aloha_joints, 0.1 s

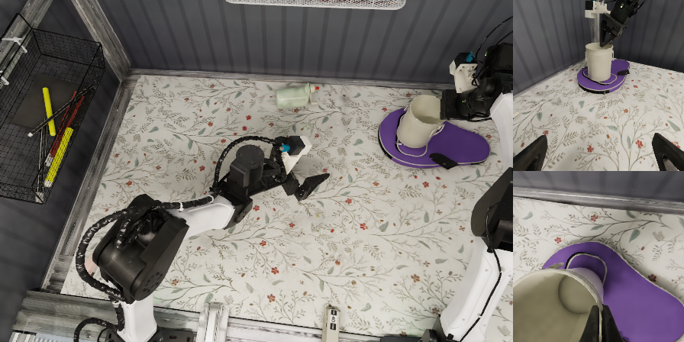R joints -14 131 121 -51 -11 -12, 552 -405 133, 50 8 -86, 4 -100 -7, 5. L joints -35 115 60 43 27 6, 401 -68 145, 45 -87 -20, -89 -46 -1, 94. Camera 5 3 873, 45 7 -89, 3 -100 -7
[-0.604, 2.013, 1.050, 0.754, 0.476, 0.107, 1.00, -0.244, 2.290, 2.113, -0.895, -0.196, -0.213, 0.05]

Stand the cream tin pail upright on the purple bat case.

[-0.604, 2.013, 1.050, 0.754, 0.475, 0.107, 1.00, -0.243, 2.295, 2.120, -0.923, -0.179, -0.242, 0.00]
